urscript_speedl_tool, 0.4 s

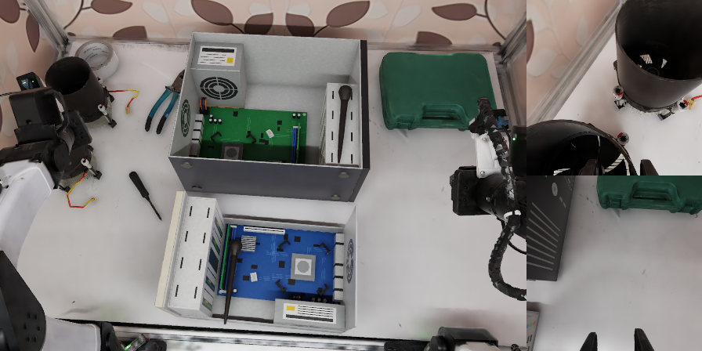R 308 628 269, -3 82 57, 100 1 4, 24. L -416 708 426, -34 69 64, 90 3 44, 27. Camera 857, -2 91 41, 100 2 0

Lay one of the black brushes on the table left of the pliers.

speedl(in_tool([0.000, 0.000, 0.000, 0.00, 0.00, 0.00]), a=5) # right
rq_move(188) # right
speedl(in_tool([0.061, 0.108, -0.135, -0.12, 0.00, 0.08]), a=5) # left
rq_move(179) # left
